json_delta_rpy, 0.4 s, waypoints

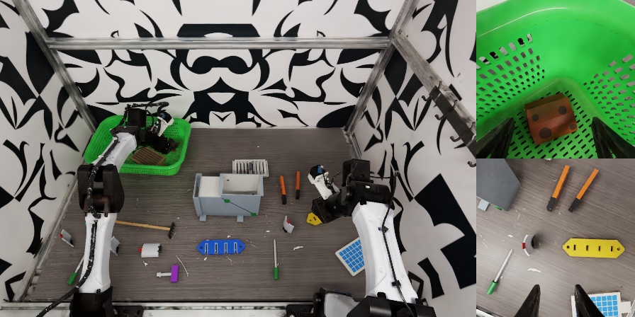R 261 -307 175, 38 17 -91, 42 -91 0, 32. L 637 218 46, 53 -44 -73, -62 -78 2, 77. Camera -108 -57 884, 62 -1 -79, -1 -100 1

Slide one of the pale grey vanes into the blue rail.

{"right": {"position": {"x": 0.0, "y": 0.1, "z": 0.1}, "grip": 0.35}, "left": {"position": {"x": -126.5, "y": 47.4, "z": 103.1}, "rotation": {"roll": 11.8, "pitch": 6.7, "yaw": -11.0}, "grip": 0.87}}
